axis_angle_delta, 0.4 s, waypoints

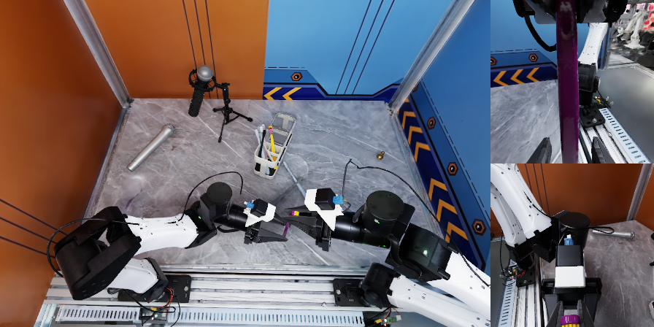R 116 -47 301, 26 93 -24, 96 -27 -1, 11. L 115 -46 198, -26 -96 -6, -97 26 0, 34. Camera -98 44 849, 53 1 -85, 2 -100 0

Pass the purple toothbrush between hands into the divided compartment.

right position: -0.2 -0.3 -0.5; rotation: -0.74 0.68 -0.01 0.7; gripper: 0.0
left position: 0.0 2.3 0.5; rotation: 0.05 0.19 -0.98 1.5
